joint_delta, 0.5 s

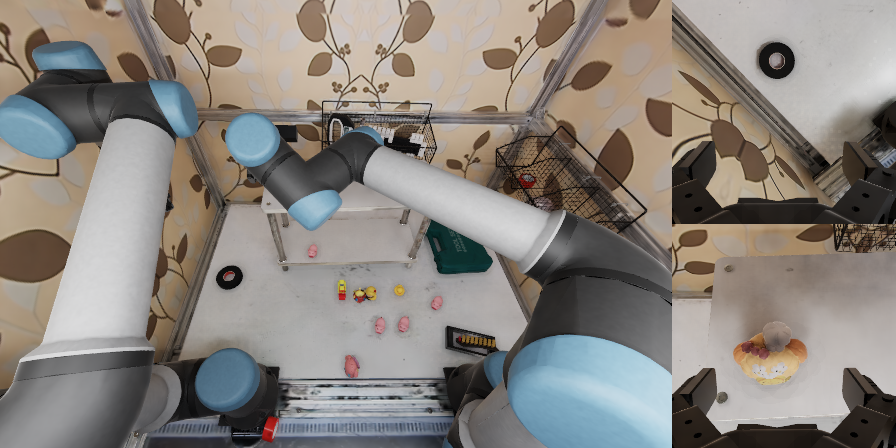R joints -130 -81 83 -117 -117 44, 392 202 428, 60 0 -80, 0 -100 0, 85. L joints -173 -108 93 -74 -90 50, 322 483 439, -1 0 -100, -68 -73 1, 85. Camera -132 81 880, 65 -1 -76, 0 -100 1

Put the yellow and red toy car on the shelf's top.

R516461519507482504501
